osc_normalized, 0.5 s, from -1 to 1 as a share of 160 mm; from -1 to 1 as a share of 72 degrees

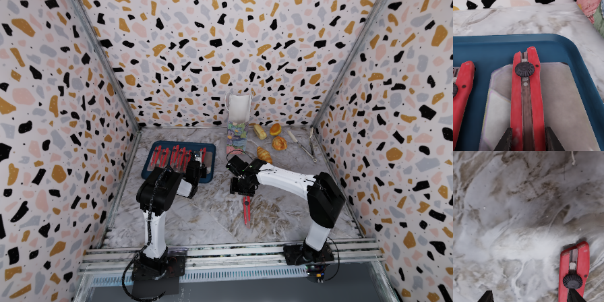R 267 -41 75, 13 14 -98, -15 -98 -16, 60. L 476 143 25, 88 -17 -44, -18 -98 0, 28. Camera -113 73 882, 61 -8 -79, -9 -100 3

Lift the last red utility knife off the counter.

[-0.123, -0.104, -0.034, -0.061, 0.059, 0.022, -0.22, -0.001, 0.005, 0.001, 0.004, 0.002, 0.001, 1.00]
